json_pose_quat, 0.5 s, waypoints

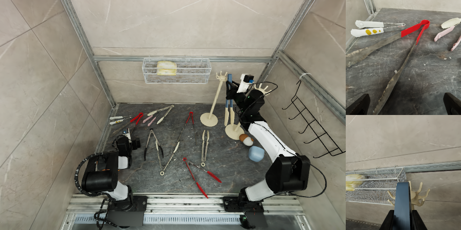R 503 -235 422, 95 26 15, 28 -95 -15, 23. L 361 356 60, 86 15 -49, 18 -98 0, 94. Camera -114 72 885, 64 0 -77, 1 -100 1
{"right": {"position": [0.503, -0.235, 0.422], "rotation": [0.156, -0.652, -0.038, -0.741], "gripper": 0.023}, "left": {"position": [0.361, 0.356, 0.060], "rotation": [0.045, -0.859, -0.076, -0.504], "gripper": 0.094}}

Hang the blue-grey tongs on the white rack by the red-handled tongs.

{"right": {"position": [0.510, -0.231, 0.441], "rotation": [0.174, -0.601, -0.055, -0.778], "gripper": 0.000}}
